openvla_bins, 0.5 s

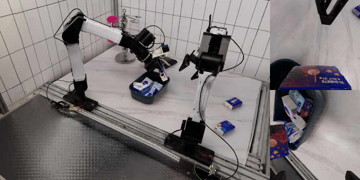R 264 -84 1047, -57 59 57, 81 51 29, 77. L 135 -99 1067, 72 60 34, -6 55 -83, 63. Camera 718, 1 -80 -59

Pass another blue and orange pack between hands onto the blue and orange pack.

102 123 116 124 121 158 216 128 132 118 131 154 133 162
